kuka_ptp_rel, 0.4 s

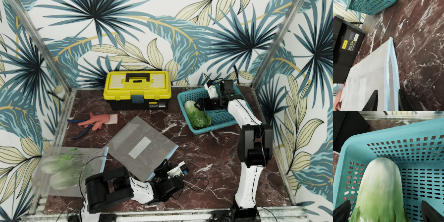R joints 1 121 98 -33 -27 -3, 531 -217 117, 47 46 -75, 31 -88 -35, 93. L joints -73 113 42 25 -55 19, 246 -17 38, 89 -14 -43, -44 -47 -76, 27. Camera -97 2 996, 56 -2 -83, -3 -100 1

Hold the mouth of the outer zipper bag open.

R: GRIP(94.4)
L: PTP_REL {A1 1.17, A2 1.08, A3 -1.40, A4 3.98, A5 0.59, A6 1.54}
L: GRIP(28.1)
